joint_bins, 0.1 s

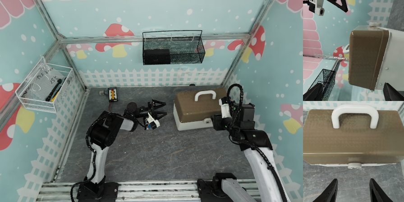R joints -1 51 58 -48 -5 -4, 275 -299 266, 75 6 -65, 7 -100 0, 45. L joints -27 125 63 76 58 75, 381 -47 191, 8 -99 12, -4 -13 -99, 91. Camera -108 29 884, 62 0 -78, -1 -100 -1

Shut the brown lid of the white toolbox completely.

128 128 128 128 128 128 127 128 128 128 128 128 128 255
